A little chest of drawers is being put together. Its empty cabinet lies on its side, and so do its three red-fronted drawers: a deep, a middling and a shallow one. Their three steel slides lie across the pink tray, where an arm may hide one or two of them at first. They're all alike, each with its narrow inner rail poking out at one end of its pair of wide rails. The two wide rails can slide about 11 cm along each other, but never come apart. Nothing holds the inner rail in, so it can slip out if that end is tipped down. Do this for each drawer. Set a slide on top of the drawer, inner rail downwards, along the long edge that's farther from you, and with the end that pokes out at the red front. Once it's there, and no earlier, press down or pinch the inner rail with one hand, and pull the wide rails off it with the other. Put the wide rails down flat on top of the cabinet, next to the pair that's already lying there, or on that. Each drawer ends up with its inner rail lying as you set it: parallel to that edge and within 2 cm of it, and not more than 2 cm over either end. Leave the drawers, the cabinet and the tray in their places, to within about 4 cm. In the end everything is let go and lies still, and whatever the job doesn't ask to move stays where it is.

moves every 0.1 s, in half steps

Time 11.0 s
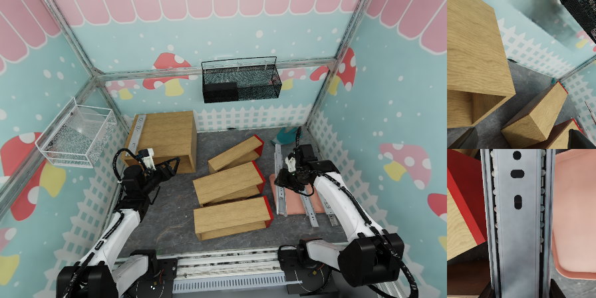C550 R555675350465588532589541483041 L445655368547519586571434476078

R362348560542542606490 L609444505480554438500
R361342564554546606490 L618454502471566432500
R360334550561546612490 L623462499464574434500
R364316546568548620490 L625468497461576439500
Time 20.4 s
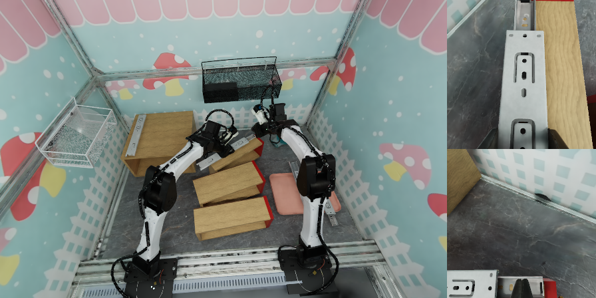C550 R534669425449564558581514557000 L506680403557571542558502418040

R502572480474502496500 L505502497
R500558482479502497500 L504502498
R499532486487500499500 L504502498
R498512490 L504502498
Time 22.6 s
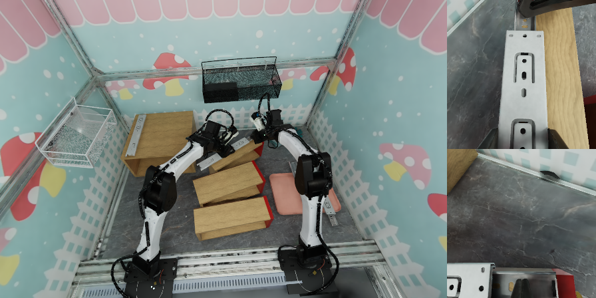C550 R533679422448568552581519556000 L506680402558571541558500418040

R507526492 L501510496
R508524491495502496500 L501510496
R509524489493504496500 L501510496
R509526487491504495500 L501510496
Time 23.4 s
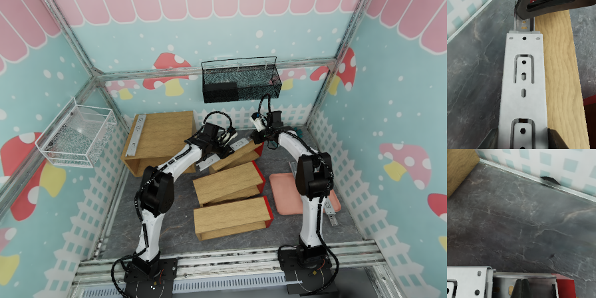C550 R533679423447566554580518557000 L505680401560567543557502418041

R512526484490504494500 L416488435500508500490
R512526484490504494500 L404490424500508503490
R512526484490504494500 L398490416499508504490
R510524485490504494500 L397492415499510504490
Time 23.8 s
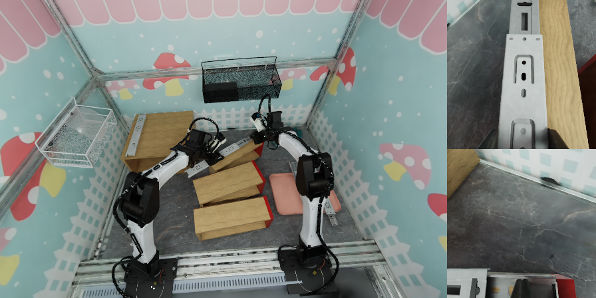C550 R533679423447565554580517557000 L491680392560567543557501418041

R509522487490504494500 L394500402492510506490
R509522487488502495500 L394508391485510508490
R509522487488502495500 L396508391486508507490
R508522488490502496500 L401508389486508507490
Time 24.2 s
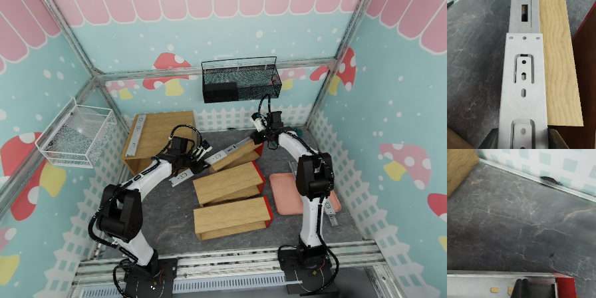C550 R533679422448566554580517557000 L474681380560568542557500418041

R508522488490502496500 L410508397488508505490
R508522488490502496500 L418508402489510504490
R506522490490502496500 L426508409489510504490
R506522490490502496500 L432506411489510504490
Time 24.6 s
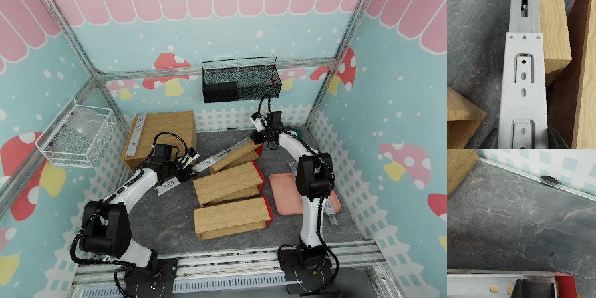C550 R533679422448566554581517557000 L461681370560569541557500418041

R506522490490502496500 L435506411490510502490
R508522491490502496500 L436504409489510501490
R507520492493502496500 L436504409489510501490
R507520492493502496500 L436504409489510501490
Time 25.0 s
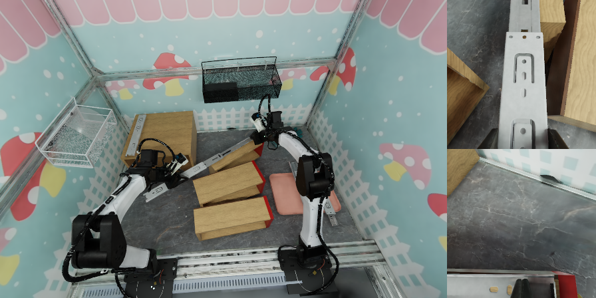C550 R533679422448566554581517557000 L450681363560569540556500417041

R507522492493502496500 L437504408492510501490
R507520492493502496500 L443502410493510499490
R507520492493502496500 L445496417493508499490
R507520492493502496500 L448490423496508499490
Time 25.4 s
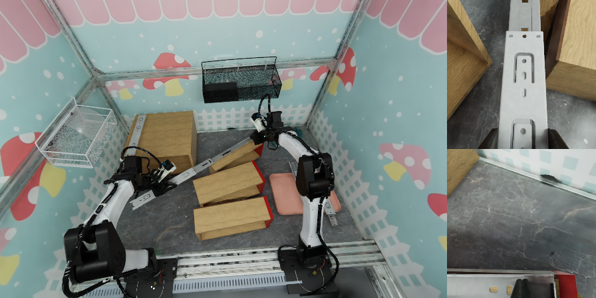C550 R533679422448567554581517557000 L438681355559570540557500418041

R507520492493502496500 L452492439497504500490
R507520492493502496500 L454496455497498503490
R507520492493502496500 L478494465
R507520492493502496500 L497492470
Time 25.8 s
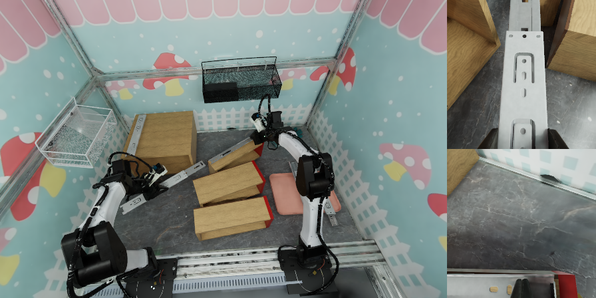C550 R533679422448567554581517557000 L430681352556571542559502419041

R507520492493502496500 L507490471497504497490
R507520492493502496500 L508490473495504496490
R507520492493502496500 L507490474495504496490
R507520492493502496500 L507490474497502495490
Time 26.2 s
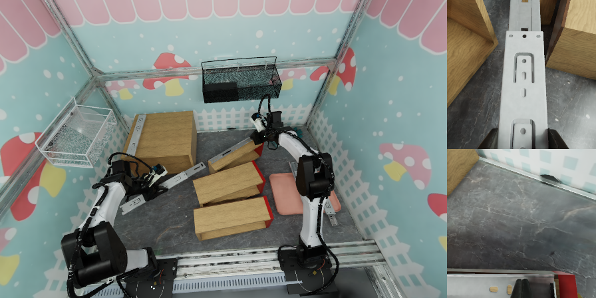C550 R533679422448567554581517557000 L431682351556572541558501418040

R507520492493502496500 L507488480
R507520492493502496500 L508490485
R507520492493502496500 L509496489
R507520492493502496500 L505502494
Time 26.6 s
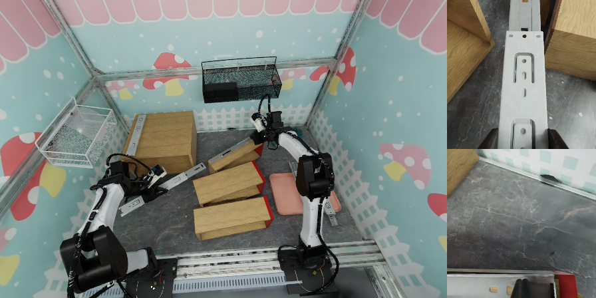C550 R533679422448567554581517557000 L431680349557571541557501418040

R507520492493502496500 L503502497
R507520492493502496500
R507520492493502496500
R507520492493502496500
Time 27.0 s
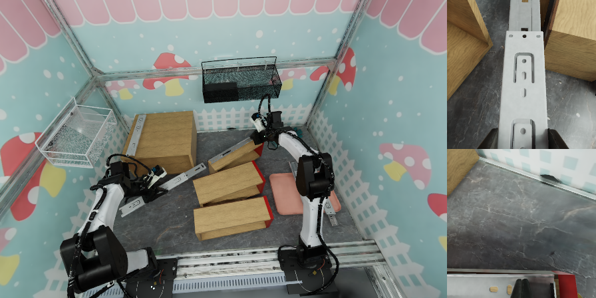C550 R533679422448567554581517557000 L431680348558571540557500418040

R507520492493502496500
R503500503494502498500 L501480496490484502490
R498482511 L504458490480468501490
R498462514500502503500 L505406507492452503490
R493442520511502509500 L503360530505442507490
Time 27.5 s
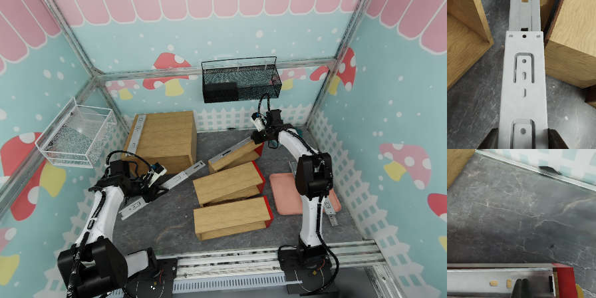C550 R534679421451571550582519554000 L434673347554572544566496425040

R493424520521502513500 L478360571513432506490
R493402523527502515500 L453384602513422503490
R516402503522508508500 L414436632510414501490
R540400485518516500500 L388464649510410501490
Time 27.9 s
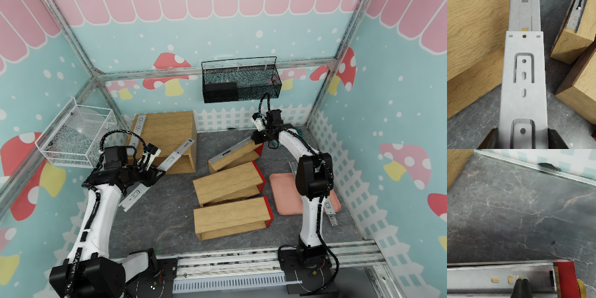C550 R535679419452572549584521551000 L430658359537571560586498449040

R567412445508522488500 L374472659513412503490
R588424420499526477500 L372462662519416506490
R603434404491530474540 L368454663525422508490
R610444399485534471540 L368452660527426508490
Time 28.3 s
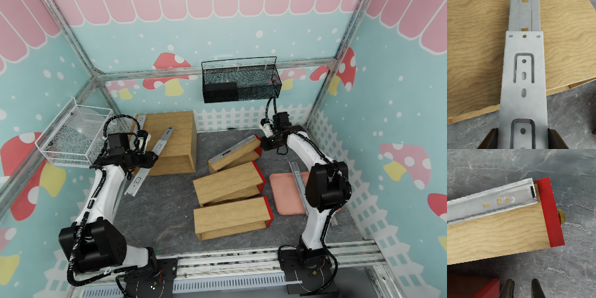C550 R547677401469585543592515537027 L415661379515573567598497481040

R605456401486532474540 L378456654526434510490
R601462405484532476530 L391460649526440510490
R599474417492526479522 L422476623521458510490
R597484428497520482508 L448490598518472510490
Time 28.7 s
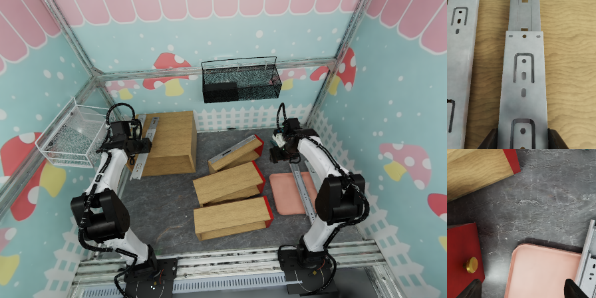C550 R564679381488595529598506521069 L404664398500572569600497502040

R595496453511516488500 L471490557512484508490
R592502477524514491500 L482482530510490506490
R586518487528508495500 L482466524512492508490
R582526492531504498500 L483466522512492508490
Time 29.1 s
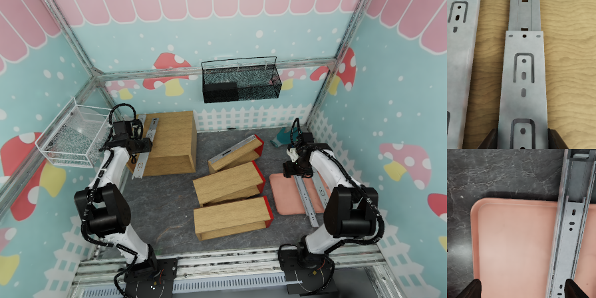C550 R579689365496598521599502510069 L403667400500573568600497504041

R583530493530504497500 L486466522513492509490
R583532493528502495500 L485466524513492509490
R564520503524504497500 L485468524513492509490
R546508508521504500500 L483466522513492509490
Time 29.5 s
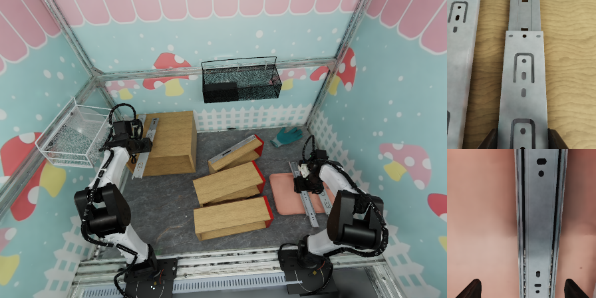C550 R591701352498599514600501503069 L403666400499573568600497504040

R526484534525500498500 L483468522512492508490
R517472547528496498500 L484472521512492508490
R511464557531494498500 L490482515509494505490
R510462559531496498500 L495496509
